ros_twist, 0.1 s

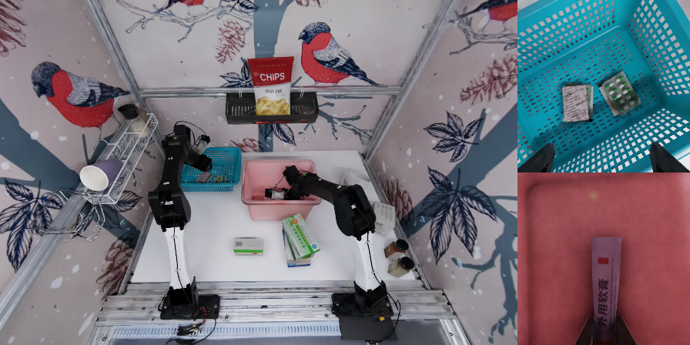R 398 -34 18, 1 47 -88, 100 -8 -3, 14. L 543 317 168, 40 -22 -89, -48 -88 -1, 76. Camera -122 61 886, 65 0 -76, -1 -100 0

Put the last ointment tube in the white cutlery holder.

right_twist: {linear: {x: -0.004, y: 0.008, z: -0.016}, angular: {x: 0.01, y: 0.03, z: 0.00}}
right_gripper: {position: 0.013}
left_twist: {linear: {x: 0.000, y: 0.000, z: 0.000}, angular: {x: 0.00, y: 0.00, z: 0.00}}
left_gripper: {position: 0.076}
